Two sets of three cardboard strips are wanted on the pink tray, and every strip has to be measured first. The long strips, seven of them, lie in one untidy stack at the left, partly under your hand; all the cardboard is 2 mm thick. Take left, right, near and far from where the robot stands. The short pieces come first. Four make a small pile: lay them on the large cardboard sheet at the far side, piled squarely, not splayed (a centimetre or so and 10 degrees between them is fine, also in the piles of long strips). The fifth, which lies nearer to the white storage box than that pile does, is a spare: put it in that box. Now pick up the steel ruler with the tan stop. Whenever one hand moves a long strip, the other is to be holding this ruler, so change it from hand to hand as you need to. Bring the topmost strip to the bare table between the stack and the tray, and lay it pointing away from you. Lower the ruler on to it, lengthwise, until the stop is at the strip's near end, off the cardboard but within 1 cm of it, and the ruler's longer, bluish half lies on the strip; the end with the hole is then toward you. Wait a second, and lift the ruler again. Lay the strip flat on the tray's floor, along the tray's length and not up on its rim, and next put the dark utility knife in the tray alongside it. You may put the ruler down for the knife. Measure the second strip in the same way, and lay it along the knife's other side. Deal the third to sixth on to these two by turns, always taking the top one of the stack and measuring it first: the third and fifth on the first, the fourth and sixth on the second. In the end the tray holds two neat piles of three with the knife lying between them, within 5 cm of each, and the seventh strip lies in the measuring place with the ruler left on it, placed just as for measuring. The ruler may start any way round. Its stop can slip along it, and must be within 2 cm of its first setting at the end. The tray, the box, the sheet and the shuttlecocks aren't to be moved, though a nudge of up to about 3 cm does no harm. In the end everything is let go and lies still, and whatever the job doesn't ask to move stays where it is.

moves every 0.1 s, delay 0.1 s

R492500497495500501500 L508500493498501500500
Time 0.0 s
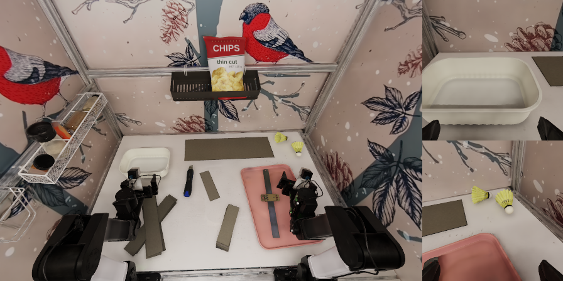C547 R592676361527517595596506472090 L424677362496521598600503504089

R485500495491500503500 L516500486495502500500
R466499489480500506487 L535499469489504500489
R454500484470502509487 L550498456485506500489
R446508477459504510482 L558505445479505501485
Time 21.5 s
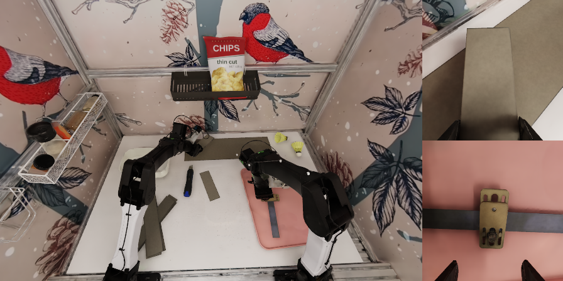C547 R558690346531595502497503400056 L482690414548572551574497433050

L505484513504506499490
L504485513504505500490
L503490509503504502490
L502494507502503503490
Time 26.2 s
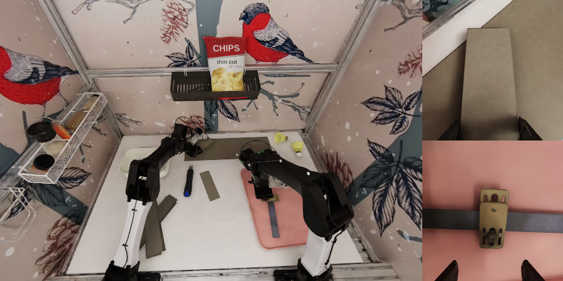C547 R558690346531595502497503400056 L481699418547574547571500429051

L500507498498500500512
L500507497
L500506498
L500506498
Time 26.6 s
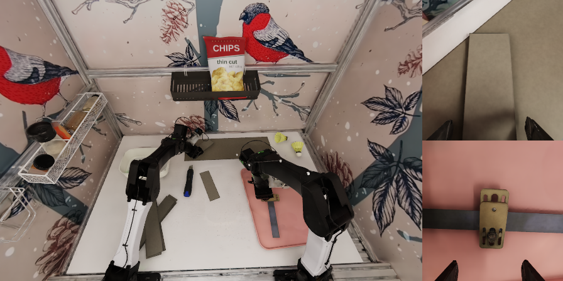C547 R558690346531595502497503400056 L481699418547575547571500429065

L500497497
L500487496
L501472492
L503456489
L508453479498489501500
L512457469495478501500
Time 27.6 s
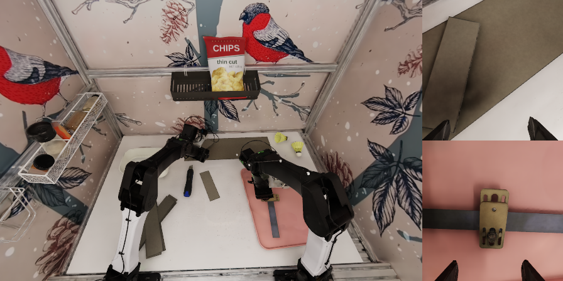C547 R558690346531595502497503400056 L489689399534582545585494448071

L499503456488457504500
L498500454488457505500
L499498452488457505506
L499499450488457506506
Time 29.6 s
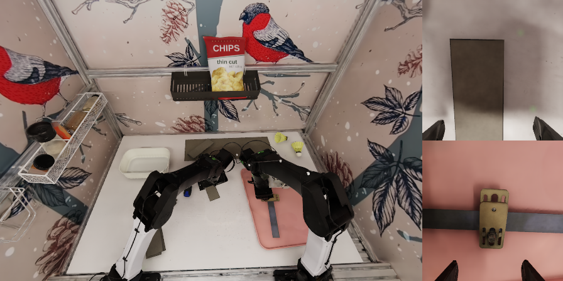C547 R558690346531595502497503400056 L499700365495595530594495533080

L489515497498498507500
L489515496498498507500
L490513496498499506500
L492508496498499504500
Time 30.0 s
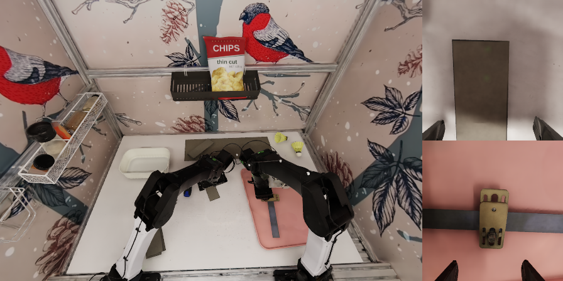C547 R558690346531595502497503400056 L498702365492595529594498534080

L496503498
L498501499
hold
hold
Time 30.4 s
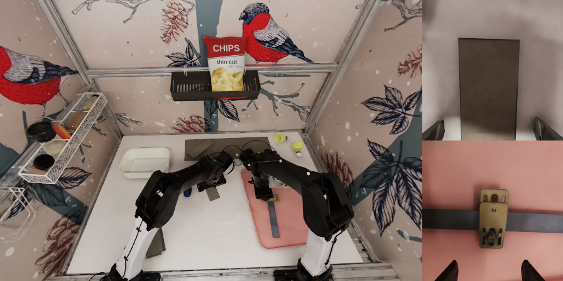C547 R558690346531595502497503400056 L497703365490595529594500534080

hold
L500500499499500500460
L500500499499500500460
L500501499499500500476
L501501500500501500488
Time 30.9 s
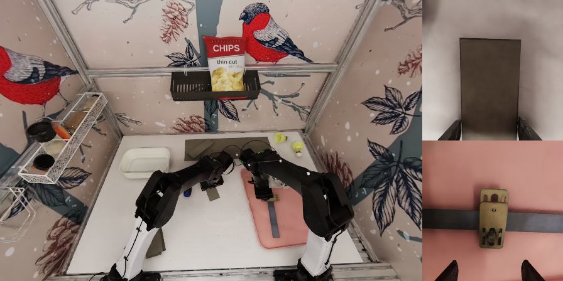C547 R558690346531595502497503400056 L496703365489595528594501534050

L501501500500501500488
L501501500500500500488
L501491500
L501481500
L501460500
L502441502
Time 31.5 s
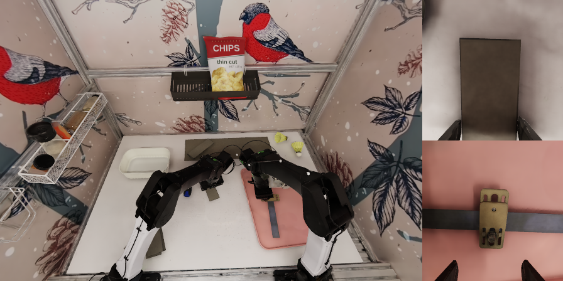C547 R558690346531595502497503400056 L496701364487596526594503534050

L502436503
L499439500
L492449497
L487454498
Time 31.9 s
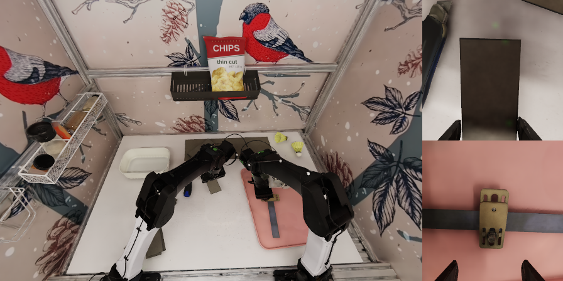C547 R558690346531595502497503400056 L497685366488595528594501535050

L470461505502491499490
L454463512504480497490
L435468520507471496490
L426469524509467495490
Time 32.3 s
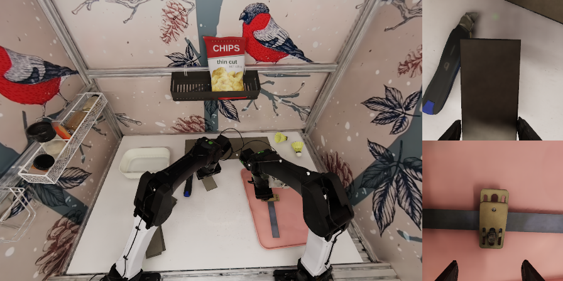C547 R558690346531595502497503400056 L487682368483596523588504547050

L424472524511466495490
L428476526512466495490
L431479526513466496490
L431479526513466496490
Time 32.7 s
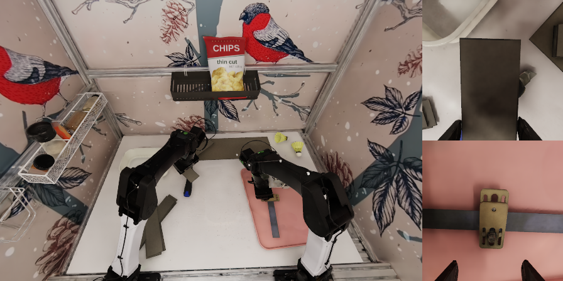C547 R558690346531595502497503400056 L464680374478595520569501573049

L431479526513466497490
L429479526512466497490
L430480528512466497490
L432485527511467498490
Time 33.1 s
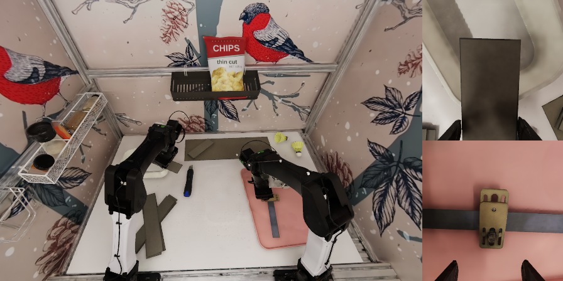C547 R558690346531595502497503400056 L441678382473595518539493592049

L438496521508469499490
L446501516505471499490
L461505511503478499490
L472507508501484500490
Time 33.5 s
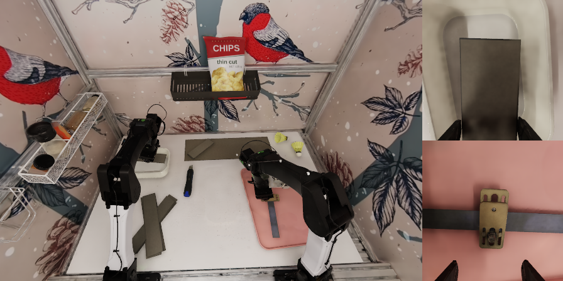C547 R558690346531595502497503400056 L421679390470594515507487599049

L483515502497491500490
L490520501496496500490
L493526499494498500490
L495529499494499500490
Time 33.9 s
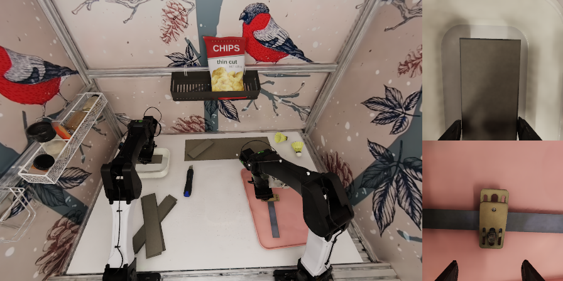C547 R558690346531595502497503400056 L416686391469595508498491600049

L496524500495499500490
L496516502
L496502503
L496492504
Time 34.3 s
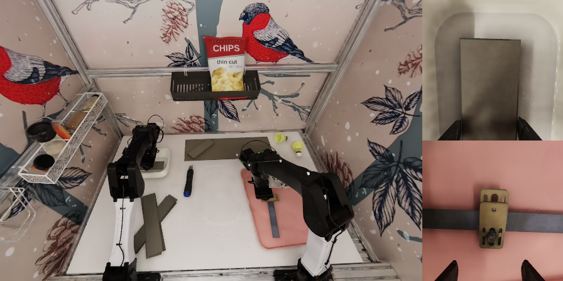C547 R558690346531595502497503400056 L416697389469595499498500600049

L496491504503499500490
L496491504
L496491503
L496492503
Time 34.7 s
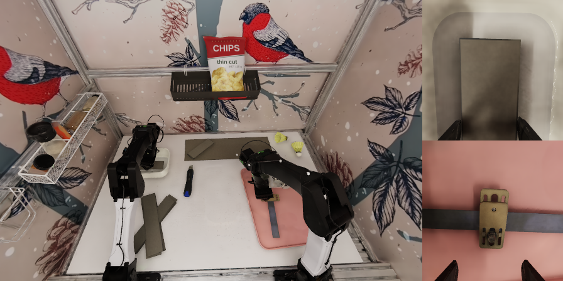C547 R558690346531595502497503400056 L416696390469595501498499600049

L497493501
L498493501
L500494501
L500494502
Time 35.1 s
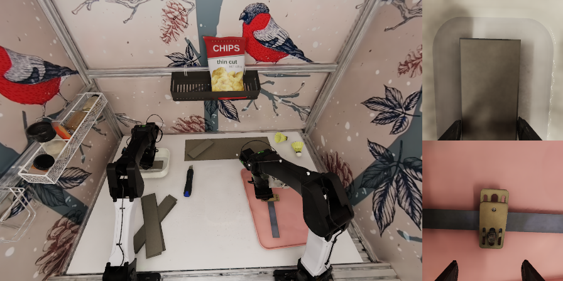C547 R558690346531595502497503400056 L415696390469595500497499600049

L500494501
L501495501
L500497500
L500497500
L500497500
L500497500
L500497500
L500497500
L500497500
L500497500
L500497500
L500498500
hold
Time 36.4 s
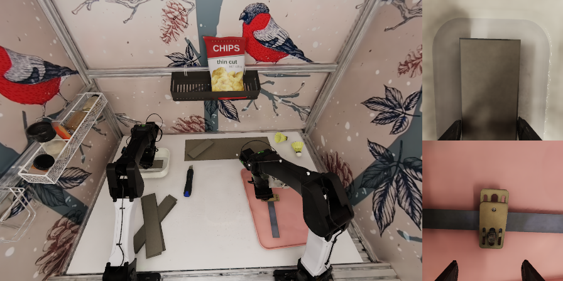C547 R558690346531595502497503400056 L415695391469595501497497600049

hold
hold
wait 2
L500505499
L500508500
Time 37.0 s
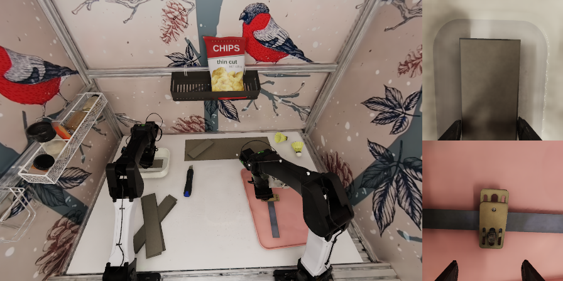C547 R558690346531595502497503400056 L415695391469595502497497600049

L500510501
L500510503
L500511503
L500509504
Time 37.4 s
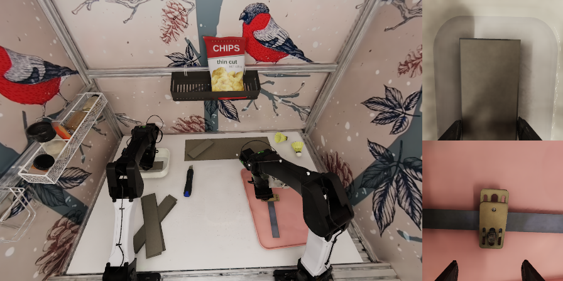C547 R558690346531595502497503400056 L415698389469595500497499600049

L500506505
L500505505
L500504504
L500503504
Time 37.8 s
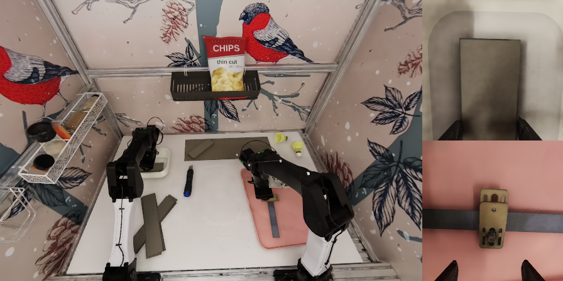C547 R558690346531595502497503400056 L415700389469595500497499600049

L501502504502500500515
L501502503501500500515
L501501503501500500511
L501501503
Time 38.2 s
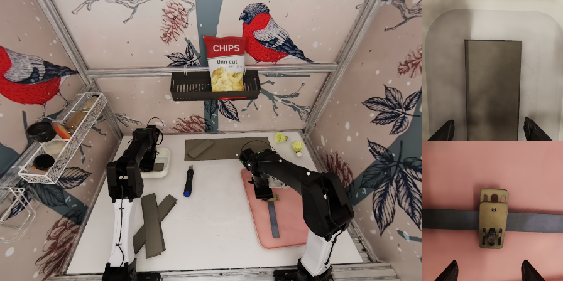C547 R558690346531595502497503400056 L415701390469595500497499600063

L500501503
L500501503
L500490503503500500500
L500480503504500500500
L500461503507500500500
L500444503510500501500
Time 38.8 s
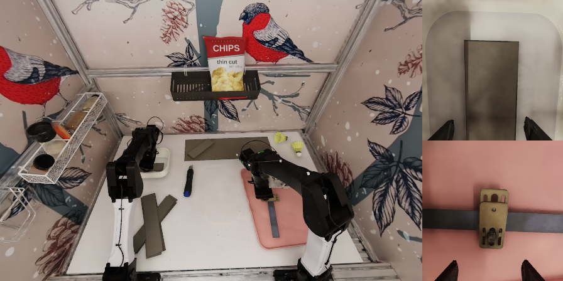C547 R558690346531595502497503400057 L415699390469595502497497600063

L502436496510503500500
L504435490510506500500
L509457472502519498500
L514483459494532496500
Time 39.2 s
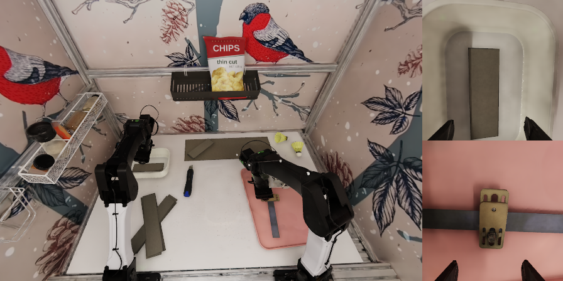C547 R558690346531595502497503400057 L415678388469594514499485599063

L518504452488542495500
L522511455488547493500
L524510457489549492500
L525507456490551491500
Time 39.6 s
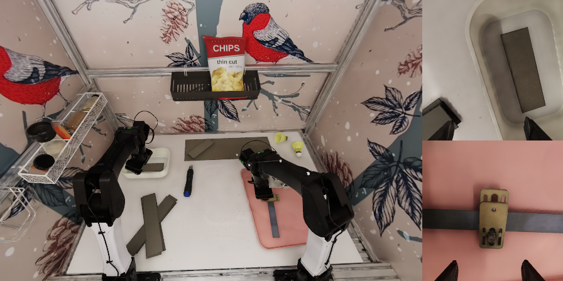C547 R558690346531595502497503400057 L419676369477597510532497595063

R499508500 L525506455491551490505
R498517500 L525507453490551490505
R497524500 L525509453489551490500
R496527502 L524511454489551490500
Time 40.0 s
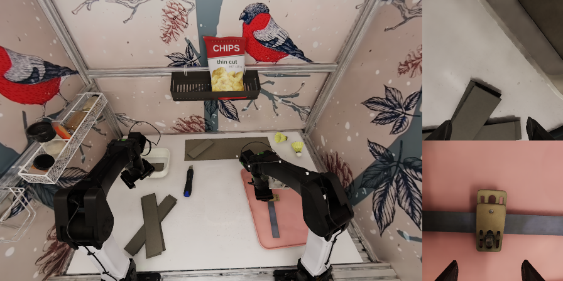C547 R559692345532595501497502400057 L424677353490599507570502571067

R495521504 L523519454491543492500
R495515506503500501500 L522525453492534493500
R495511506503500501500 L520532460495522495500
R496510505 L518535470499514495500
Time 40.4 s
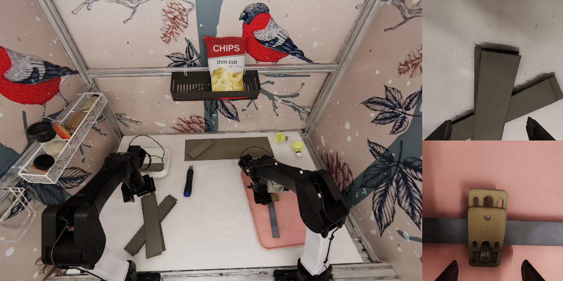C547 R559698345532595501498501400057 L429682336497600499591503541067

R497511504 L514529483501508496500
R498511503 L511522493502505497500
R498508503 L509512503503504497500
R498505502 L508507505503503497500
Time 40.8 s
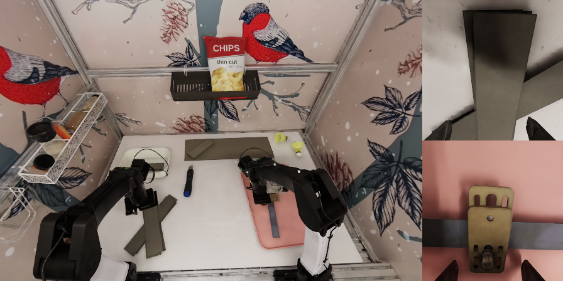C547 R558701345532595501498502400057 L431690328498600497594503534067

R497503503 L507505503502502497500
R498502502 L506504501501502497500
R498502501 L506504500500502497500
R498502501 L506505500499503497500
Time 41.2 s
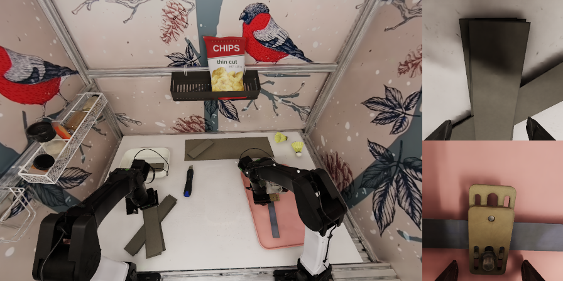C547 R558701346531595502498503400057 L431690329498600500594502534067

R498502501 L505504499499502498500
L504504499
L502503499
L501503499
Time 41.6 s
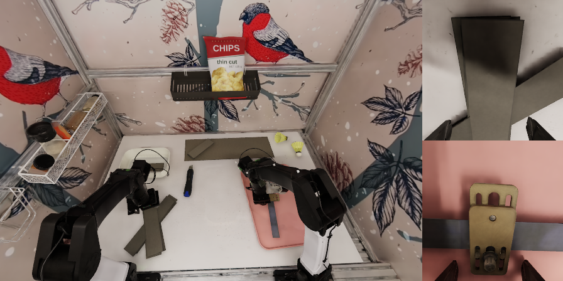C547 R558702346531595502497503400057 L433691329500600500595500532067

L500502500
L499502499
L499502499
hold
hold
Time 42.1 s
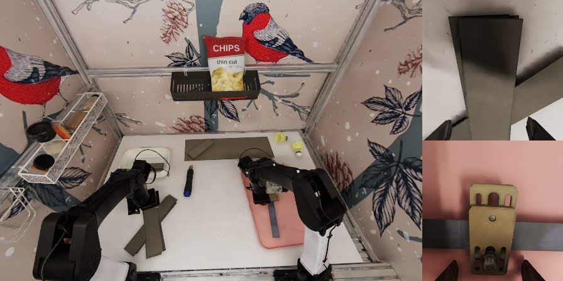C547 R558702346531595502497503400057 L433691329500600500595500532067

hold
hold
hold
R500501500500500500462
R500501500500500500462
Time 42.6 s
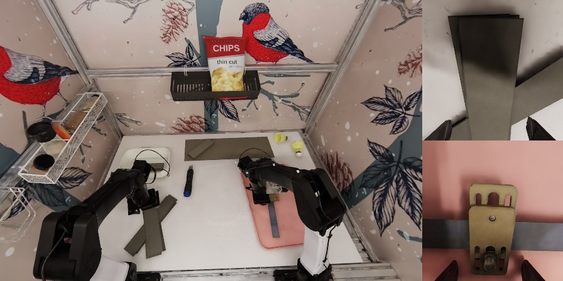C547 R558702346532595502497503400048 L433691329500600500595500532067

R500500502501500501479
R500500502501500501487
R500500502501500501487
R500500502501500501487
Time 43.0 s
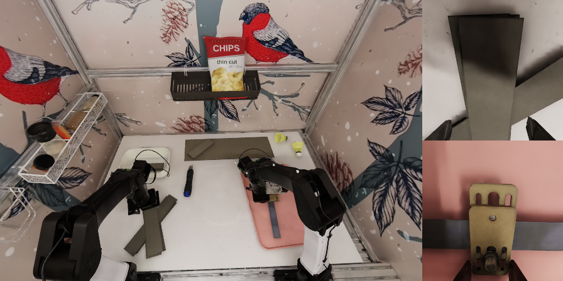C547 R558702345532595501497503400032 L433691329500600499595500532067

R500491502
R500482501
R499469501
R499455501
R497452497500494501490
R496454490500488500490
R491464480498473499490
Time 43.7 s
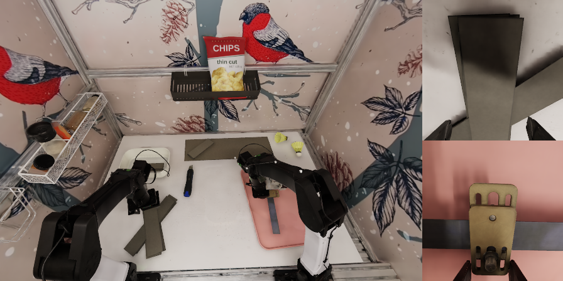C547 R557695348531595504498505400032 L433691329500600499595500532067

R486472476498460499490
R484480474498451498490
R483484478500448499490
R481485484502447500490
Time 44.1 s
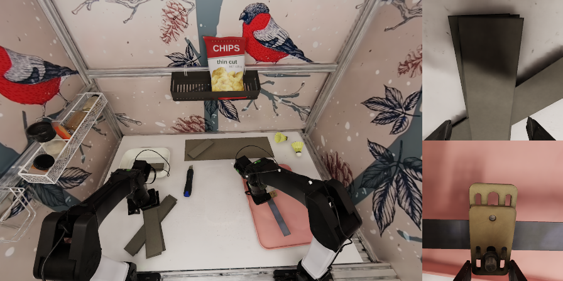C547 R552691340527596511533502406032 L433691329500600499595500532067

R479486486503446500490
R477486486503445501490
R475487486503444502490
R473488485503444502490
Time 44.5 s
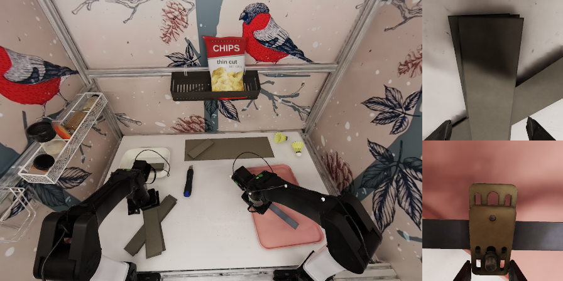C547 R546690333518596523576501435032 L433691329500600499595500532067

R472488483503444503490
R470489483503444503490
R470489482502444504490
R469490481502444504490
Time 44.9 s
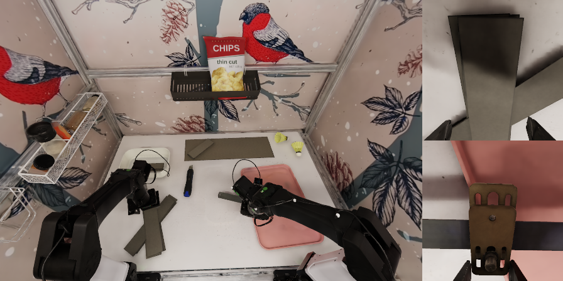C547 R540690326504596527598501482032 L433691329500600499595500532067

R468490479502443504490
R468490477502443505490
R468490476502443506490
R468490475502443506490
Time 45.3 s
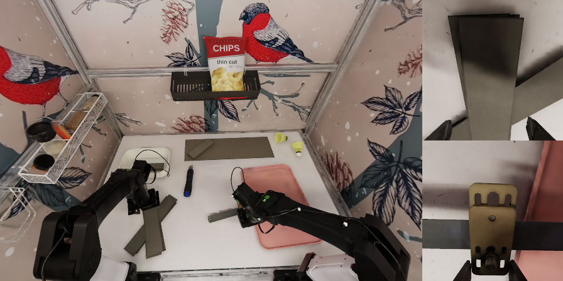C547 R534691318490597523594502534032 L433691329500600499595500532067

R467491474502443506490
R467491473502442507490 L500506501
R468491472501442507490 L500513501500500499500
R470493472500445506490 L500519502
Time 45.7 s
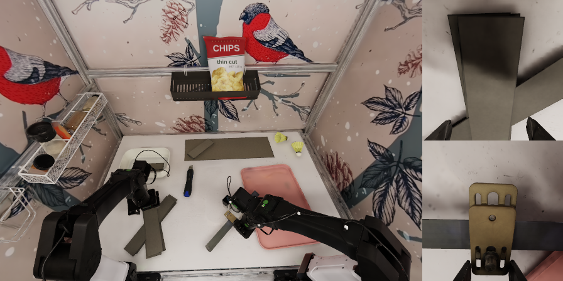C547 R527692311479597513564504577032 L433692329500600499595500532067

R471494472500448506490 L500521504
R473491477500455506490 L501516507503501499500
R475487481500461507490 L501512508504501499500
R479486487500471507490 L501508509504500499500
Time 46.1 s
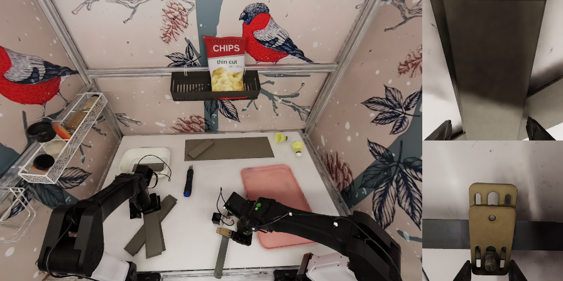C547 R521694303476597499518506598032 L433699327500600496595501531067

R484487488499478506490 L500507508504500499500
R488487491499486506490 L500504507
R489486493499490506490 L500502506
R490486495499494506490 L500502504
